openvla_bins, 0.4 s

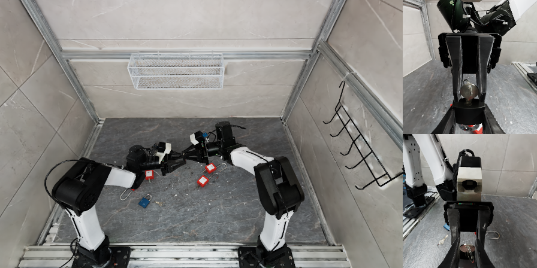R -66 84 799, -98 20 1, -15 -75 64, 16. L -79 108 824, 99 -10 10, 14 74 -66, 32. Camera 880, 0 -65 -76

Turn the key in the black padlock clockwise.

128 132 136 114 128 117 1 128 127 128 130 129 128 0
